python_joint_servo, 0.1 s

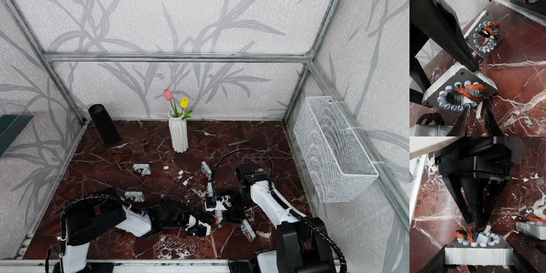R joints 11 78 44 -55 -32 -87, 186 -177 75, -8 54 -84, 99 13 -1, 67. L joints -61 117 41 54 20 49, 176 -136 39, 11 -92 -37, -78 15 -60, 19. Camera -102 -110 867, 64 -1 -76, 0 -100 1
right.servo_j([0.192, 1.355, 0.765, -0.961, -0.567, -1.518])
right.gripper.move(0.067)
left.servo_j([-1.061, 2.042, 0.719, 0.945, 0.341, 0.860])
left.gripper.move(0.019)

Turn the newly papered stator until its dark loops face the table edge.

right.gripper.move(0.057)
left.servo_j([-1.042, 1.979, 0.657, 0.972, 0.363, 0.880])
left.gripper.move(0.020)
